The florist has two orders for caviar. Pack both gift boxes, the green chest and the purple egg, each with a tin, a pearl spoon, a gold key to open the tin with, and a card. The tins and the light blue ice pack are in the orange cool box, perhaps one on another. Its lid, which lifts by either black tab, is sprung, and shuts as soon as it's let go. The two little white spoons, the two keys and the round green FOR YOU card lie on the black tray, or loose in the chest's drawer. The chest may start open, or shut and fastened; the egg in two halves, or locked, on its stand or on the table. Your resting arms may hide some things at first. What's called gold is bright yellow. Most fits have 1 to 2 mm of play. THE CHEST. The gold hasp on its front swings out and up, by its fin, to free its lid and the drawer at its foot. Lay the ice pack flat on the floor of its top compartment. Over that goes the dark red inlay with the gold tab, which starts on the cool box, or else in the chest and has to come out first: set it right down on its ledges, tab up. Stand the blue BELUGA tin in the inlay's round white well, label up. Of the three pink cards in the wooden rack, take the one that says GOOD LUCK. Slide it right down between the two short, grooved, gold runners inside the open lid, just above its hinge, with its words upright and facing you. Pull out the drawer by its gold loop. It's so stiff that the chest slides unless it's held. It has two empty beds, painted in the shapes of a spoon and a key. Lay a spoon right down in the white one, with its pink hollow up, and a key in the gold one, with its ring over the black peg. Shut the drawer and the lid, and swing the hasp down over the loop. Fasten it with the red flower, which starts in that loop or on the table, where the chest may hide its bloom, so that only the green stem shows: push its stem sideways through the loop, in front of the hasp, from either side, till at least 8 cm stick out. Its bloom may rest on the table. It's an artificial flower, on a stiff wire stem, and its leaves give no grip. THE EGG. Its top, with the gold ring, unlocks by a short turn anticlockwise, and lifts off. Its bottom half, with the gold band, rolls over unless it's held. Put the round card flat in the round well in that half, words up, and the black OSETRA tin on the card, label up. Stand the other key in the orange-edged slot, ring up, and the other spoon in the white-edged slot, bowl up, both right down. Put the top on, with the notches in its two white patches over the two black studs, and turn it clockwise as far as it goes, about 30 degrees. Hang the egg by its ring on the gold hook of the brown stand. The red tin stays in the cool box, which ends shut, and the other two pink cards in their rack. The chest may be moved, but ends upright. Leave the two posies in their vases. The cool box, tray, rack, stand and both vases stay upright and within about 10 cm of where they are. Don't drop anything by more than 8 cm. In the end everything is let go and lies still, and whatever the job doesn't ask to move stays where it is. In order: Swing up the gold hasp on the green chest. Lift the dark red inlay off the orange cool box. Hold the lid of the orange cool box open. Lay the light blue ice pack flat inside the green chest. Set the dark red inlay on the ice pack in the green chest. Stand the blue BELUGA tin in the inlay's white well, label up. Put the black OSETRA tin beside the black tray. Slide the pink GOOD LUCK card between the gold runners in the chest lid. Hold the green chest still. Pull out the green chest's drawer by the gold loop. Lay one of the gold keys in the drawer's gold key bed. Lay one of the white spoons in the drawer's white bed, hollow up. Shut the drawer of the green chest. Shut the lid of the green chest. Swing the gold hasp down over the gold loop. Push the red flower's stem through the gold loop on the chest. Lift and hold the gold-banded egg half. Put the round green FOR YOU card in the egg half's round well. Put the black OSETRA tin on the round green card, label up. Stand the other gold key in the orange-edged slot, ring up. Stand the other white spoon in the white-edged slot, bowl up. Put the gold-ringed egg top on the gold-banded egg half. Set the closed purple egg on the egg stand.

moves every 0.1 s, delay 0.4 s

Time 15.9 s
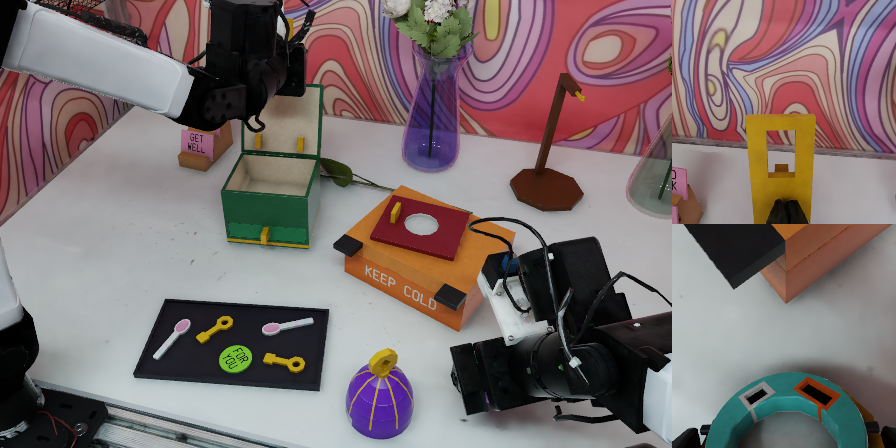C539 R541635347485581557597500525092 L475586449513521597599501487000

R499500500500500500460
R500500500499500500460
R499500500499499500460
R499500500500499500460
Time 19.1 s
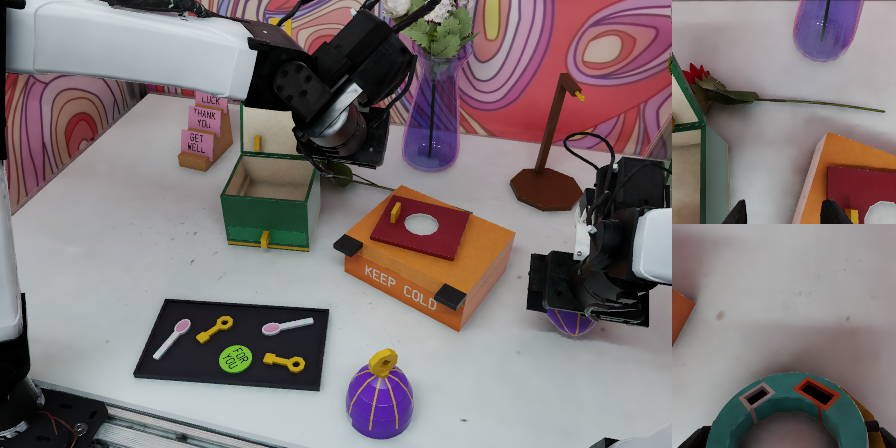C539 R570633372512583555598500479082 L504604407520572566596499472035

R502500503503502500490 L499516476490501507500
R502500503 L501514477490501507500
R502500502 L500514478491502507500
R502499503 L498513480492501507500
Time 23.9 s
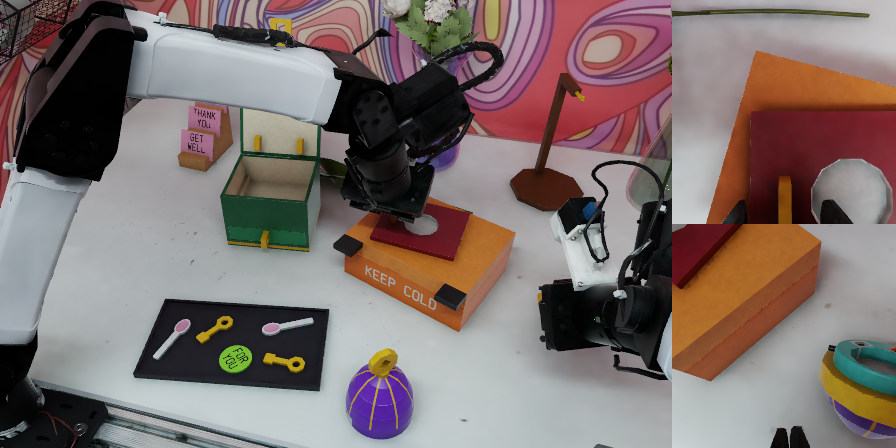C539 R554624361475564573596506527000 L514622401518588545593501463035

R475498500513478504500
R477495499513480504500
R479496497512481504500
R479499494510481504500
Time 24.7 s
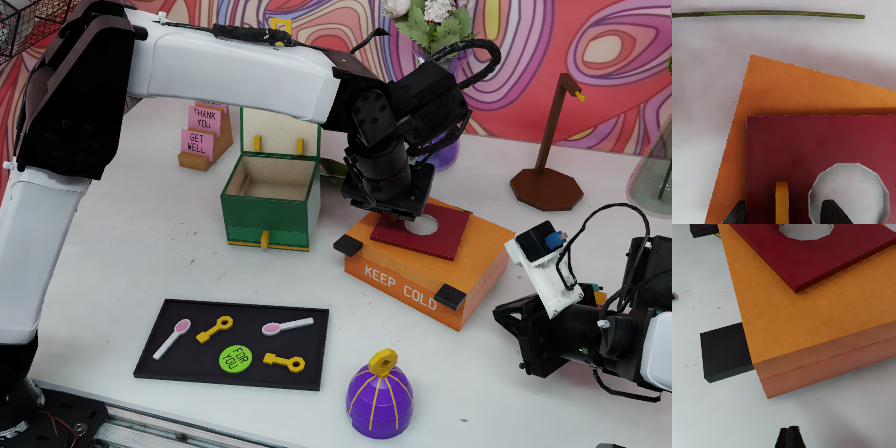C539 R543629362446549568579503561000 L515622401519588544592499462035

R482502490505485505500
R485500491504488505500
R487497492504491504500
R490497492503493504500
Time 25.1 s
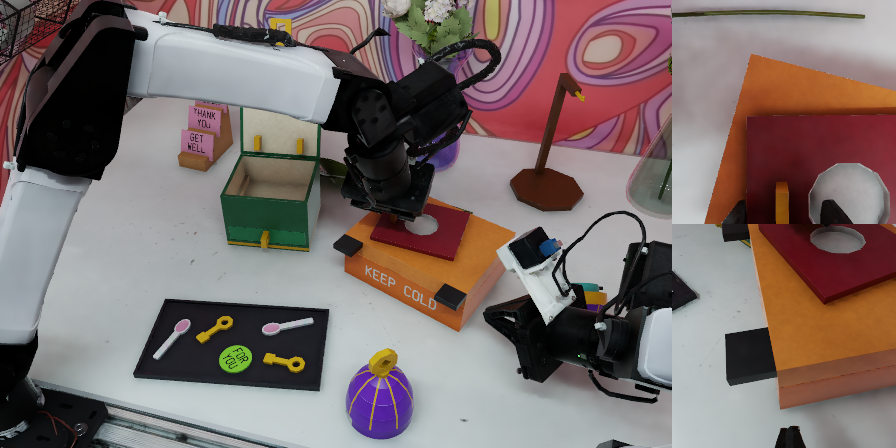C539 R540630362440545566574500568000 L515623401519588544592499462035

R491498492501494504500
R491499492500495504500
R491500492499495504500
R493501492498496503500
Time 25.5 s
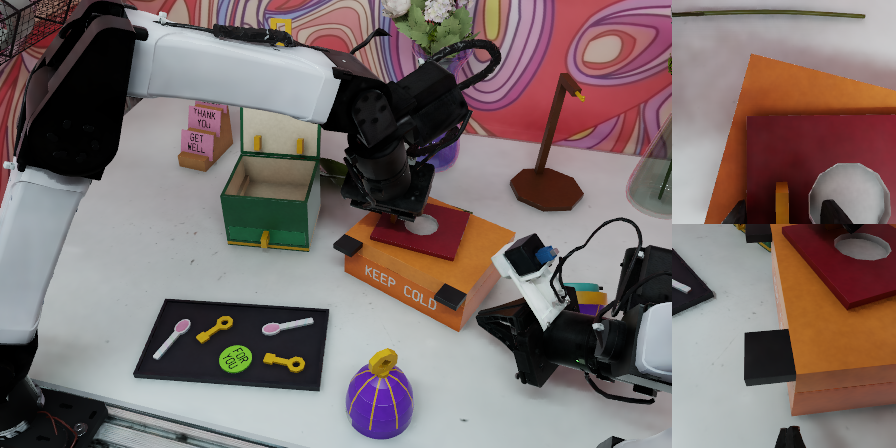C539 R539630362436543564570498572000 L515623401519588544592499462035

R495502494498498503500
R497502495
R498501497
hold
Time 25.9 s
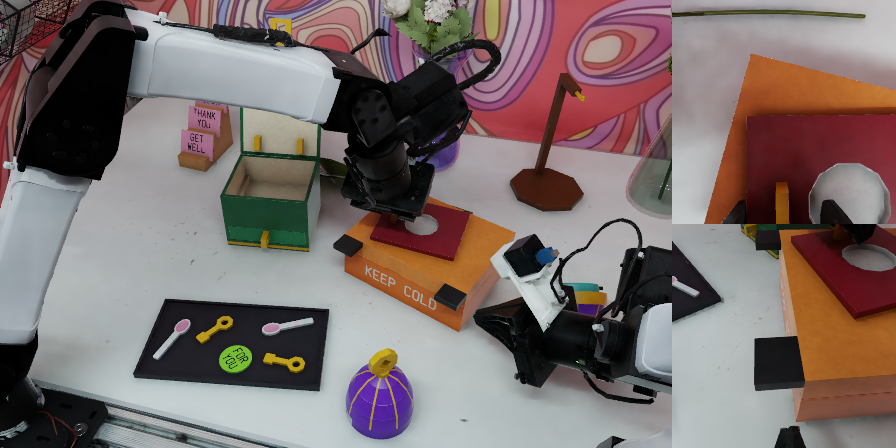C539 R538629361433540562567498574000 L515623401519588544592499462035

hold
hold
hold
L499500500500500501464
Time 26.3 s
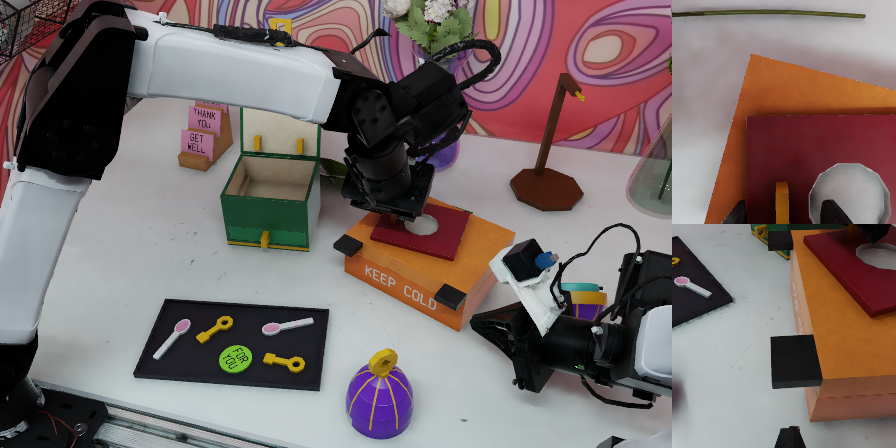C539 R537630360431540561566500575000 L515623401519588544592499462035

L499500500500500501464
L499500500500500501486
L500499500500500501495
L500500500500500501495
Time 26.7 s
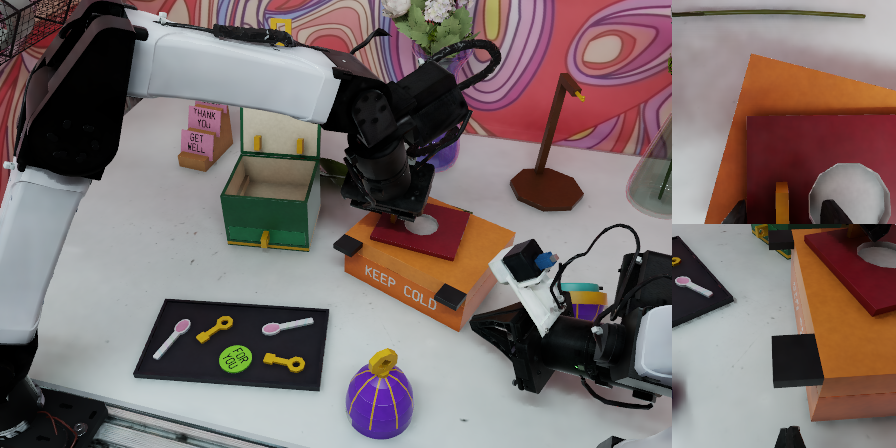C539 R537630360431540561566500575000 L515623401519588544592500462014

L500499500500500501495
hold
hold
hold
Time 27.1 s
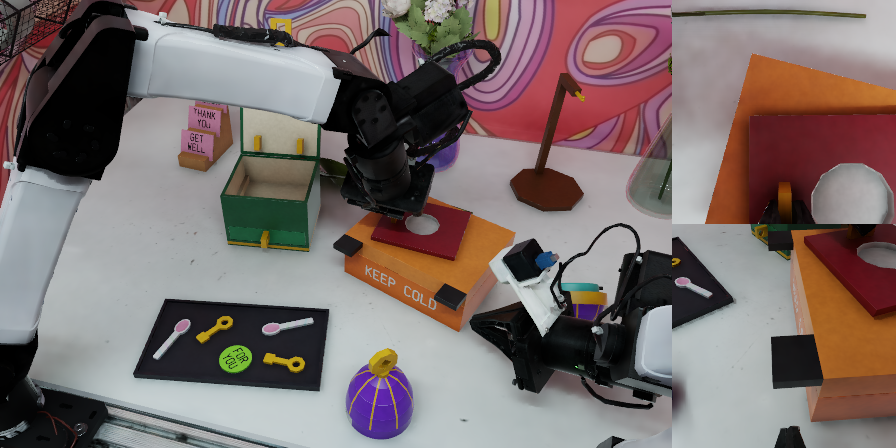C539 R537630360431540561566500575000 L515623401518588544592500462005

hold
L499490499
L499480499499500500495
L486476503
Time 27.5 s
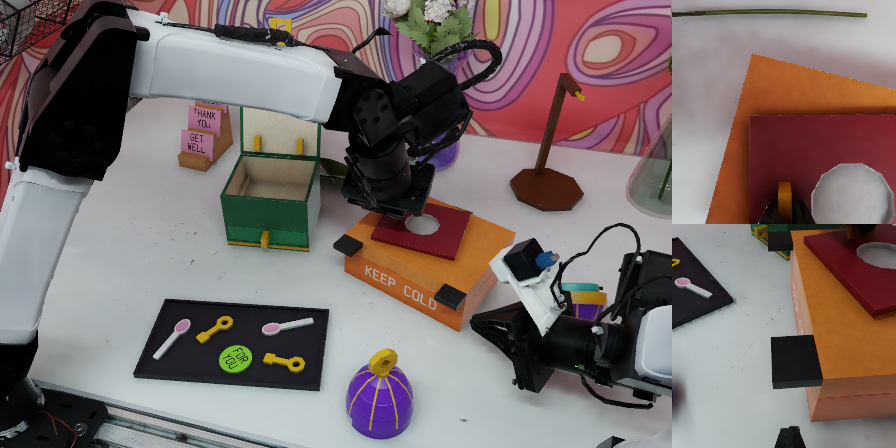C539 R537630360431540561566500575000 L515623401518588544592500462006

L475474509499500499495
L463474513
L458468514499500496495
L458466512500501495495
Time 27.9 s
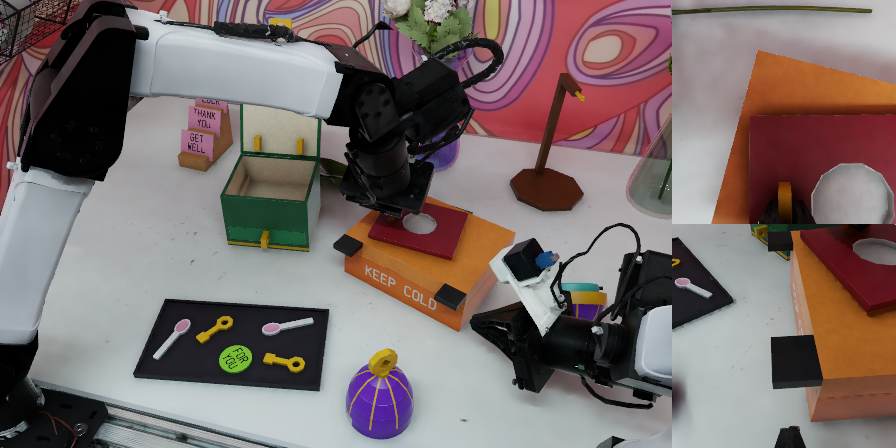C539 R537630360431540561566500575000 L513621401515589543592503462006

L461467509501502494495
L476474504501503494495
R501500501 L477477505501503493495
R502500502 L474478506501503493495
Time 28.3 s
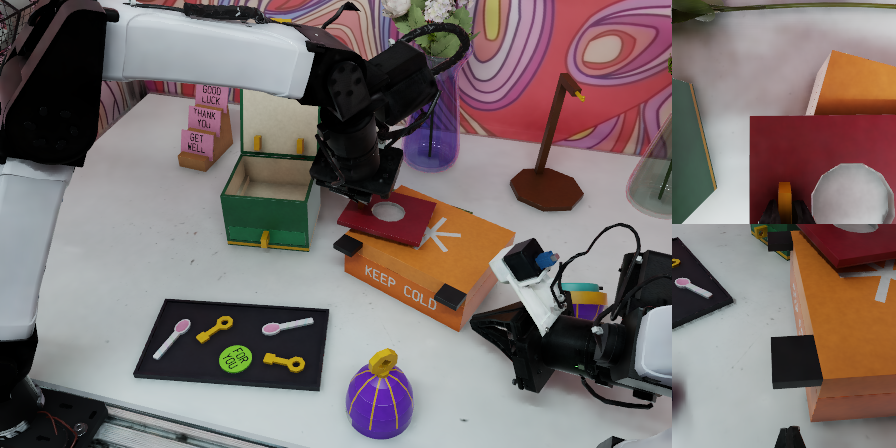C539 R537630360431540561566500575000 L500618406510590542593506465006

R502500503501501499500 L465478508502502492495
R501500503 L476476507503502492495
R496501507 L478475508504503491495
R490503512 L478478508504504490495
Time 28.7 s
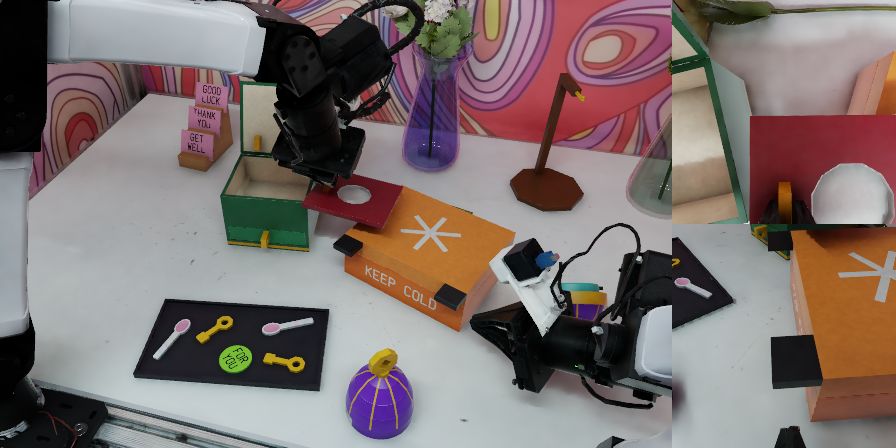C539 R537630360431540561566500575000 L489615408509591540593506465006

R485505515 L467481509504503491495
R489505511 L477480508504502491495
R493503511 L480479509506503491495
R493501511 L479481509506504490495
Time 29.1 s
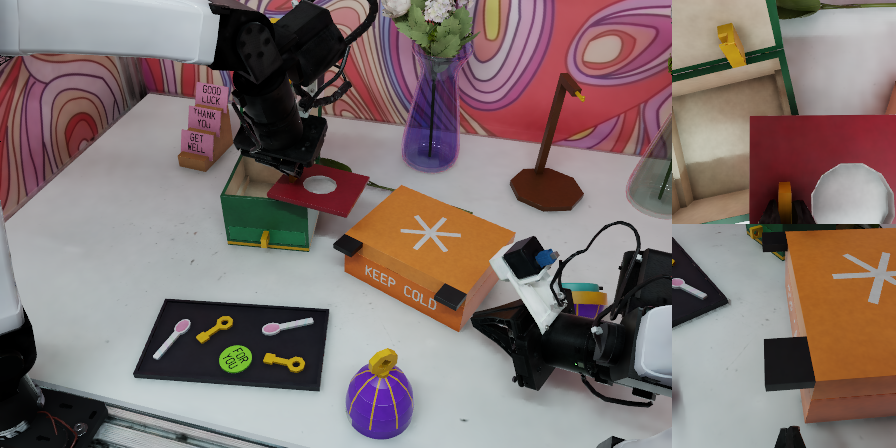C539 R536630362432540561567499575000 L478613411510591540594505465006

R488503510500501500500 L469483509506504491495
R491503507 L477482510506503491495
R495495505500500500500 L481481510507504491495
R497487504 L480484511507505491495
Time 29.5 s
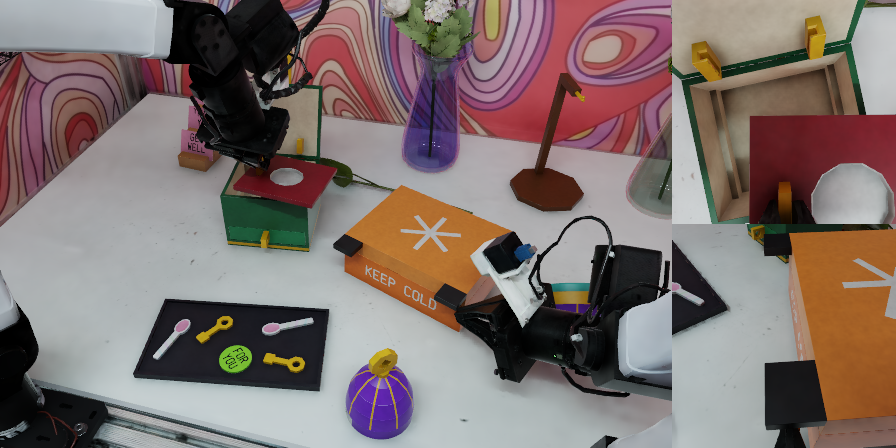C539 R532631365432541561566500575000 L466612413511591540594503466006

R496482503502499501500 L470486513507504491495
R496483503 L479485511508504492495
R497476505 L482485512509505492495
R499469507501497501500 L482487514509506491495
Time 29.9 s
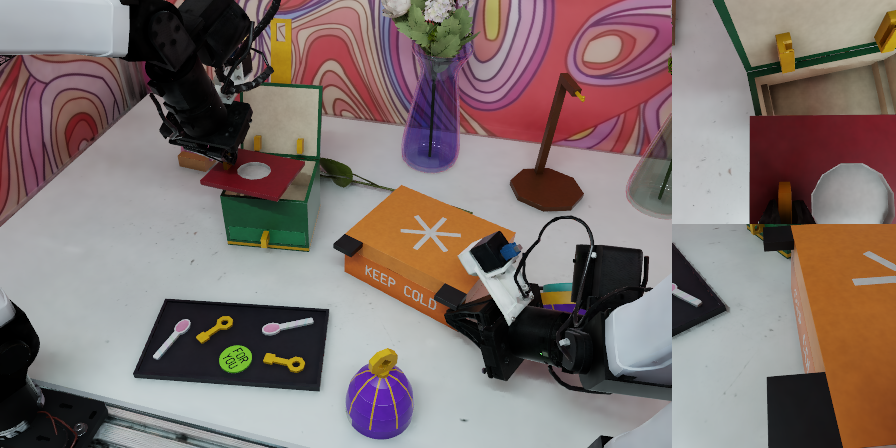C539 R530632365433543560567502574000 L455611416512590541595502468006

R501460509502497501500 L473489516509505491495
R500467508503497501500 L480487514509504492495
R502466509503497501500 L484488516510506493495
R503463511503496501500 L485491519510507493495
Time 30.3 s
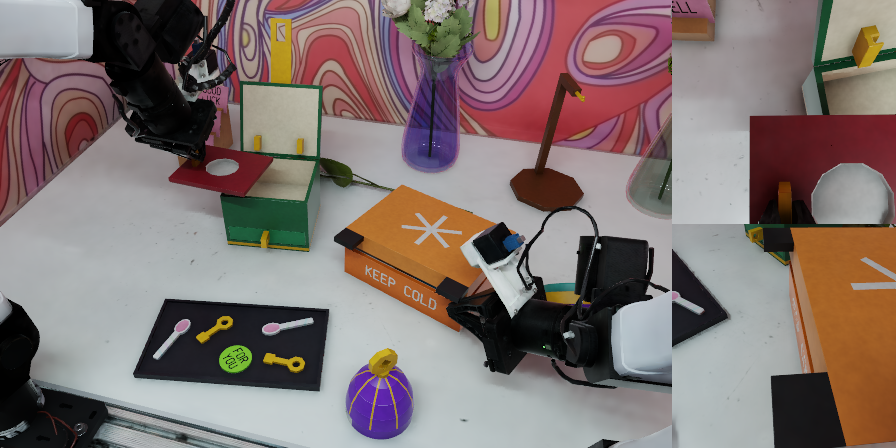C539 R531626366433543561568503573000 L442613420513590542595500469006

R506454515504496501500 L477495522510506493495
R503459513506495501500 L483494519509505494495
R504461515507494501500 L490502521509507495495
R506463517506494501500 L494511525508508496495
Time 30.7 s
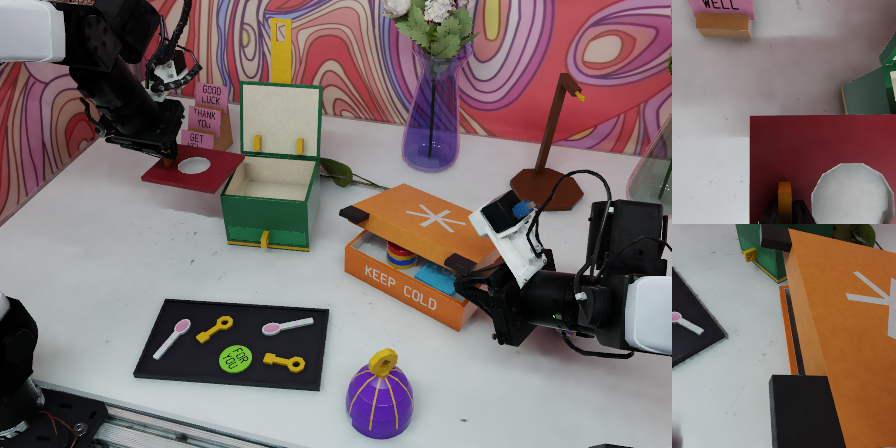C539 R533618369434545560569505572000 L431614424515589543595499470006

R510459522505494501500 L489519529507507497495
R505466517506494501500 L492511524507505497495
R507469519506494501500 L503510523508506497495
R509472521505494502500 L513513524508507498495
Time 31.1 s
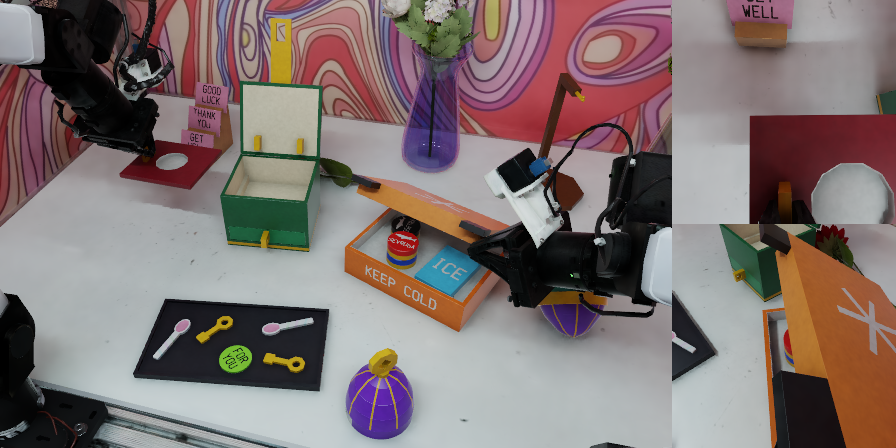C539 R536610373435545561570504572000 L425617428516588544595499469006

R515469528505495502500 L516521526507507499495
R518470533506495501500 L518522523505506499495
R519474534506495501500 L520516521506505499495
R521479534505496501500 L521509520508505499495
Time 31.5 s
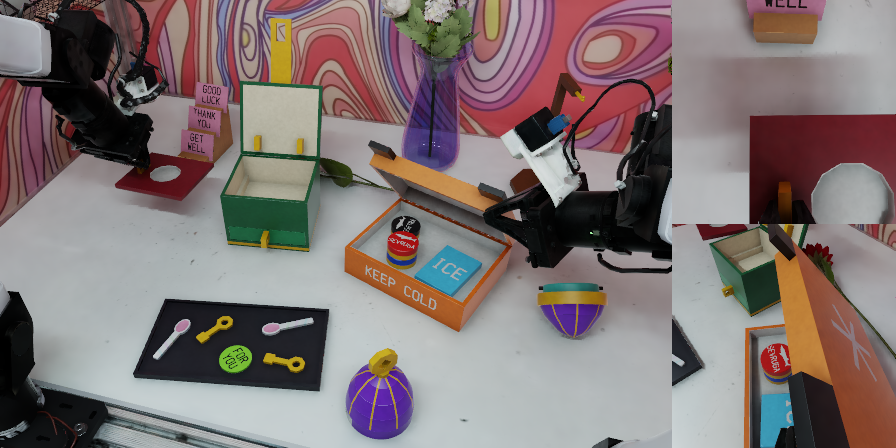C539 R541602379434545561569504572000 L421625434515589543595500468006

R521487531504497500500 L517502518508504498495
R518492527504497500500 L512497516509502497495
R515496523503497500500 L509494513508502497495
R512497519502497500500 L508493511508502497495
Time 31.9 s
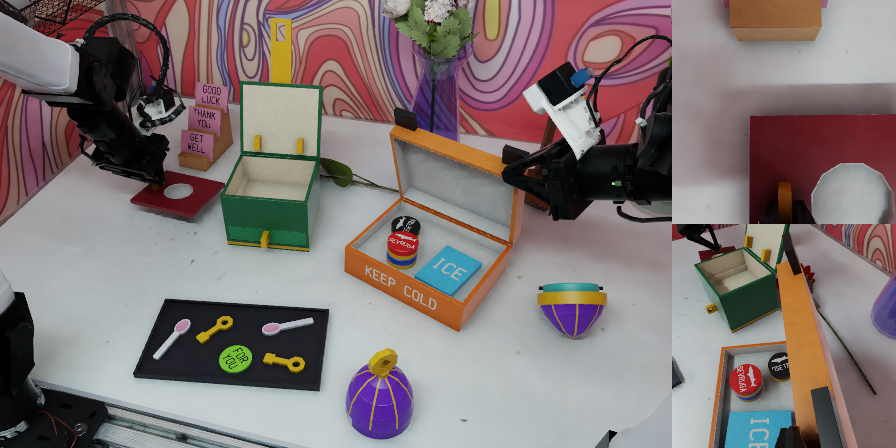C539 R548595391433543561568503573000 L424636437514591539593501464006

R510498516502497500500 L508495508507502497495
R508497513502498501500 L508496507506502497495
R506497510502498501500 L508496506505502497495
R503497507502498501500 L508498506505502497495
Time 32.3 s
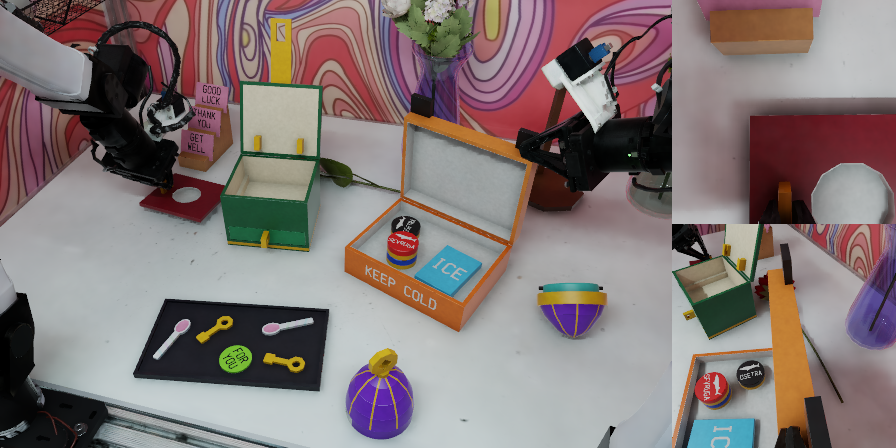C539 R554594399433542561568501574000 L425638439514590541593502464006

R502497505503498501500 L508500506505502497495
R500498503503498501500 L508499506506502497495
R500498503502498501500 L508500504505502497495
R500498503502498501500 L508501503505502497495
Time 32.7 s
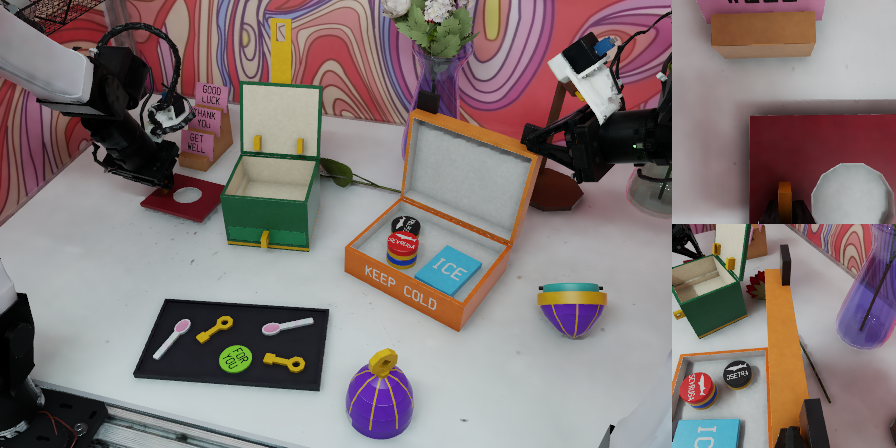C539 R556593401433543561568501574000 L425639440514590541593502464006

R500498503502498501500 L507502502504502497495
R501498503502498501500 L507501502503502497495
R500498503 L507501501503502497495
R500498502 L506501500502502498495
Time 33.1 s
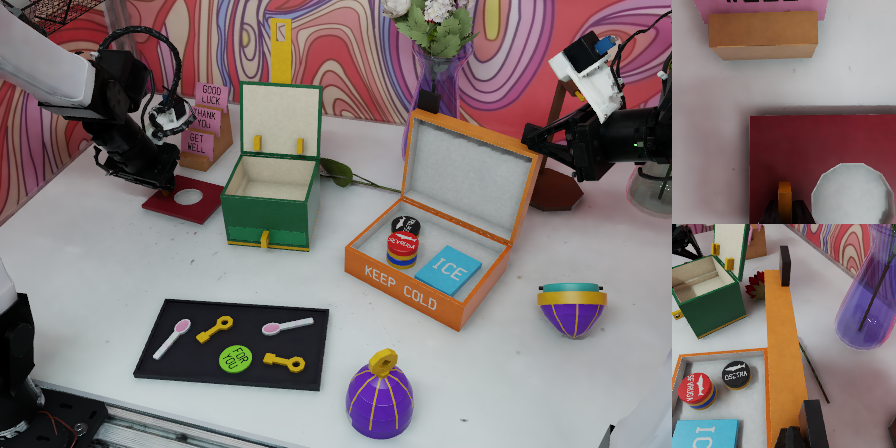C539 R556593401433543561568501574000 L426640440514589543593502464006

L506501500502502498495
L506501500502502498495
L506501500502502498495
L505500499
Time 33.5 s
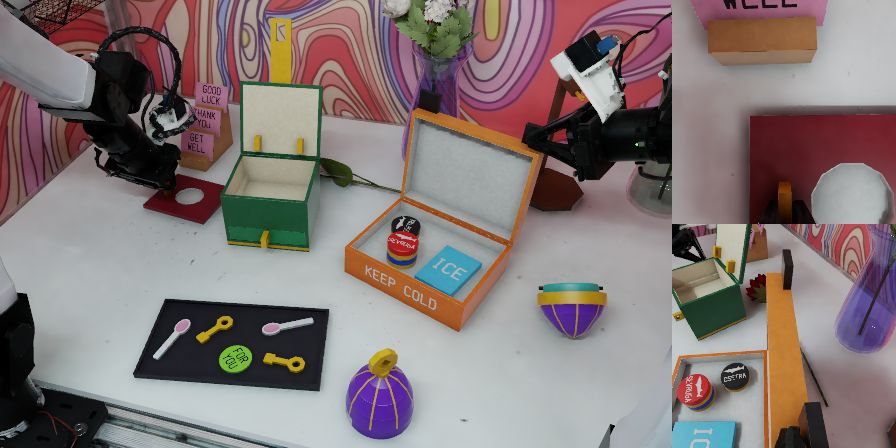C539 R556593402432541561566500575000 L426640441515589544593502463006

L504500499
L503500498
L503500498
L502500498
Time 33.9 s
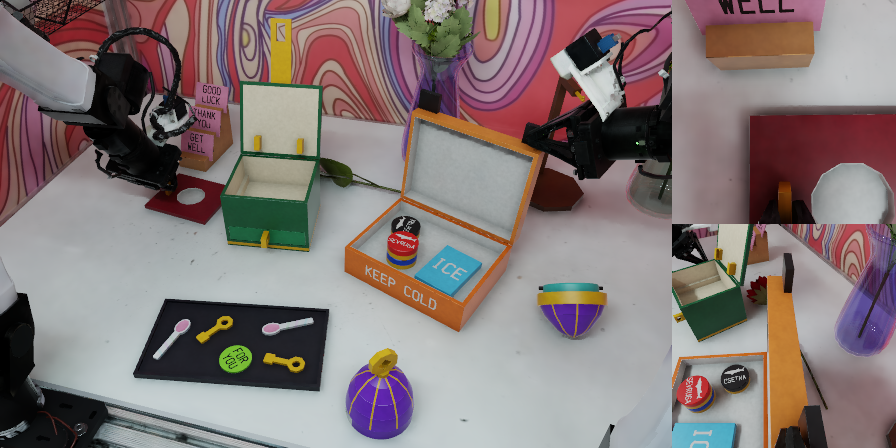C539 R556593402432541561566500575000 L427640441516588545593502463006

hold
hold
hold
hold
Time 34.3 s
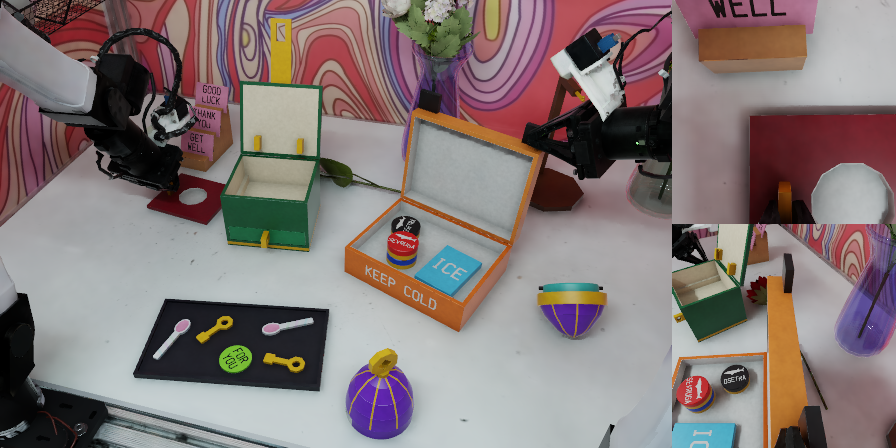C539 R556593402432541561566500575000 L427640441517587545593501462006

L499500498499500500535
L499500497499500500535
L497492494499500500524
L494481495
L492474491500498500500
L492467490
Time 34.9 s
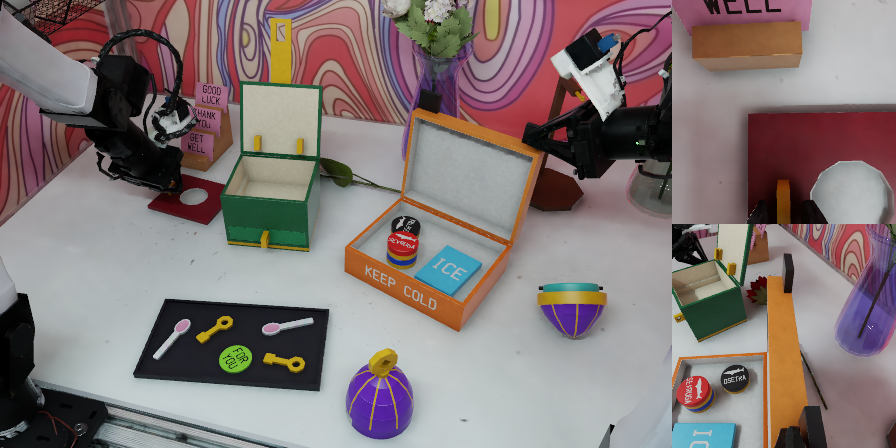C539 R556593402432541561566500575000 L428641440517588544592501461039

L502462488502499499531
L510459485501501498531
L522455479500502498516
L532450475499502497500
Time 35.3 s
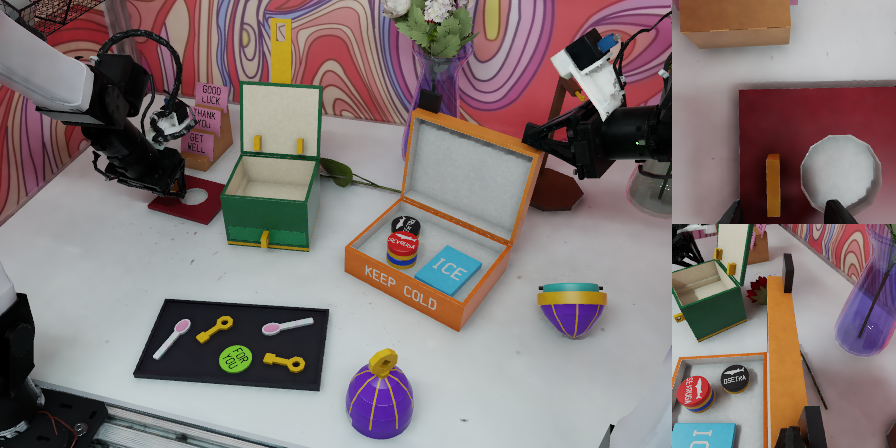C539 R556593402432541561566500575000 L427637436517589542592500461046

L535451477500501497500
L531456481500499498500
L526464482499498499500
L526471483499497500500
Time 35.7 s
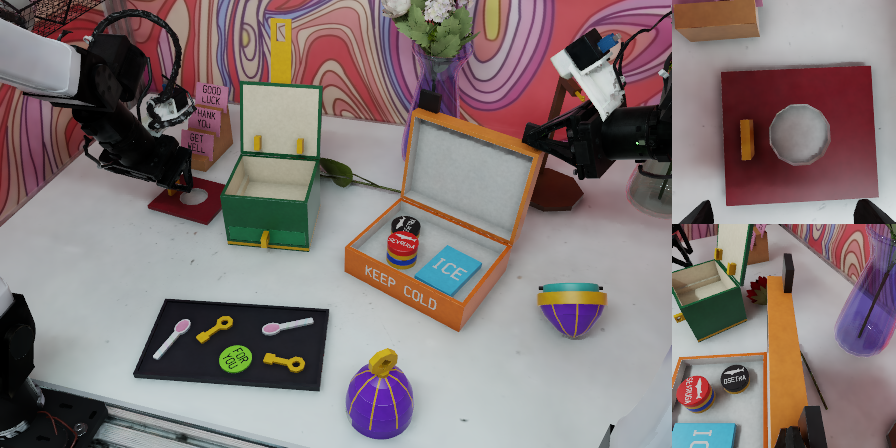C539 R556593402432541561566500575000 L435626427521590538589498455069

L528472483500497501500
L530472484501497500500
L531474485501497500500
L531477487502497500500
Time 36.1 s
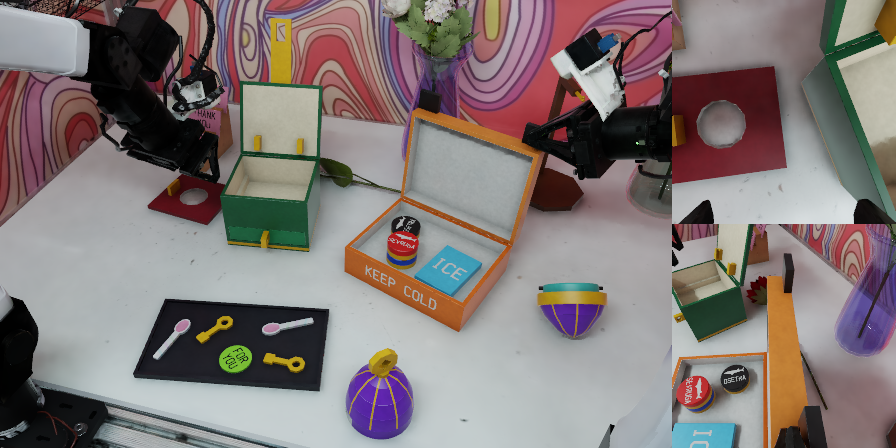C539 R556593402432541561566500575000 L447619419523591533587496450069

L532480487502497500500
L533485488501496501500
L534490489500496501500
L534495489500496502500
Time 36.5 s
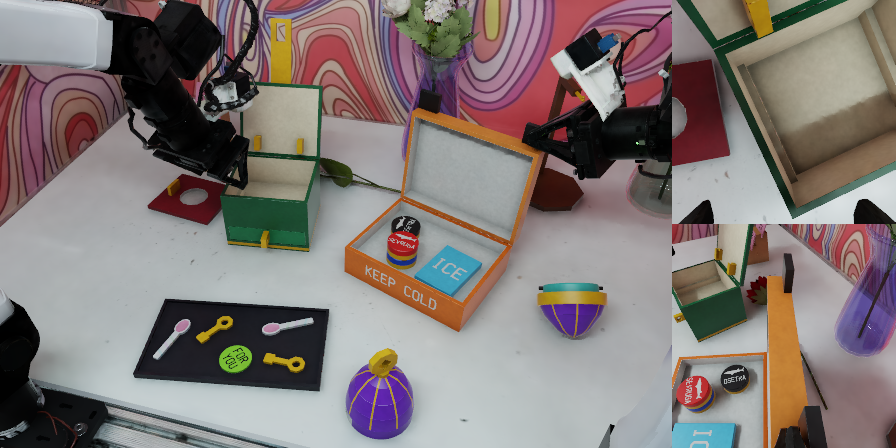C539 R556593402432541561566500575000 L459615411523592530584496446069

L534497489500496502500
L534497489501496501500
L535496490501496501500
L536497490501496501500
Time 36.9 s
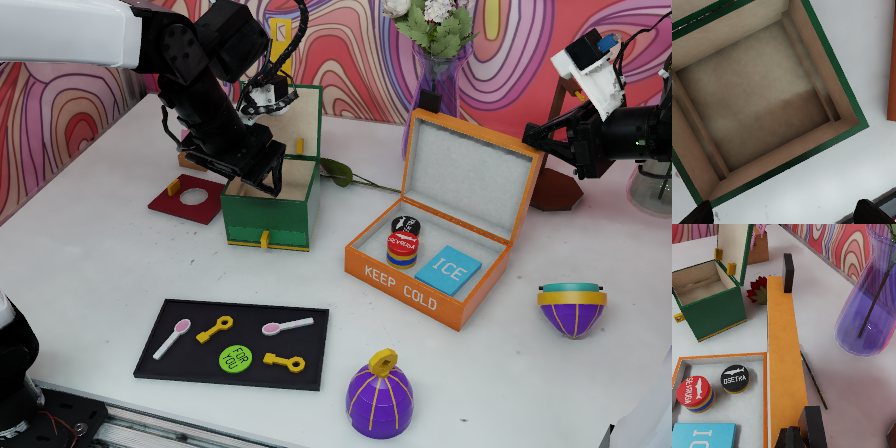C539 R556593402432541561566500575000 L470615404523593528582497443069

L537498490502496501500
L537499489502497500500
L536500489502497500500
L536500489502497500500
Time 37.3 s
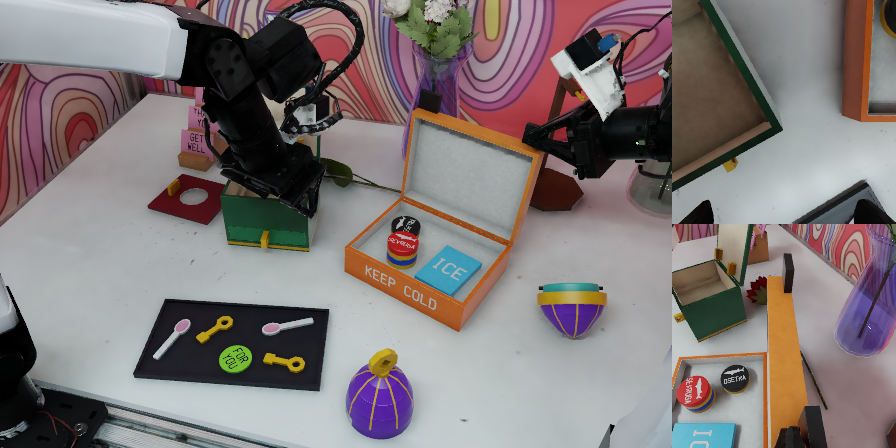C539 R556593402432541561566500575000 L482617397521595524580498440069

L537500490502497500500
L538500489502497500500
L538500488502497500500
L537501488503497500500
